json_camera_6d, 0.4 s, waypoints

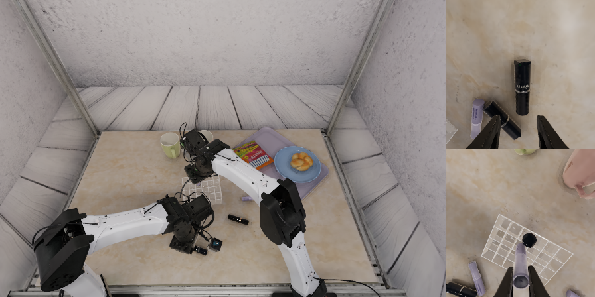R -92 94 897, -24 33 91, 80 -46 38, 16. L -108 313 823, 9 61 79, -32 77 -55, 38. Camera 884, 0 -66 -75
{"right": {"position": [-0.092, 0.094, 0.897], "rotation": [-0.541, -0.827, 0.152, 0.804, -0.457, 0.380], "gripper": 0.016}, "left": {"position": [-0.108, 0.313, 0.823], "rotation": [0.942, 0.206, -0.266, -0.324, 0.768, -0.552], "gripper": 0.038}}

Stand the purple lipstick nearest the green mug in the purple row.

{"right": {"position": [-0.091, 0.103, 0.906], "rotation": [-0.539, -0.824, 0.176, 0.810, -0.449, 0.378], "gripper": 0.000}, "left": {"position": [-0.108, 0.326, 0.838], "rotation": [0.944, 0.228, -0.238, -0.327, 0.736, -0.593], "gripper": 0.038}}
